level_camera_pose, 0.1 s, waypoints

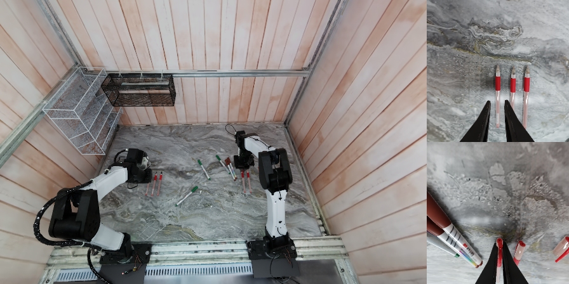R 159 875 510, 1 100 -6, 100 -1 2, 9. L -344 841 440, 0 94 34, 100 0 2, 24. Camera 889, 0 78 63, 100 0 0
R540719378501600494600499502009 L414710360500594534600500502024

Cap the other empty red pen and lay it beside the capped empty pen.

R539718378500600493600500502024 L414710360500594534600499502023
